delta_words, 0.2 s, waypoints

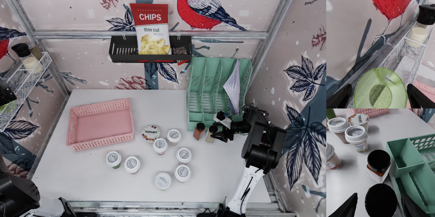R 260 780 503, -77 59 26, 32 1 95, 65. L -614 481 459, -50 49 71, 82 0 58, 85. Camera 877, 0 77 64, 100 0 0

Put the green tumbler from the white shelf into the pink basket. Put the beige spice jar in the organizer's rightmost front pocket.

R up 1 tipaway 1 close 5 L right 1 away 1 close 5
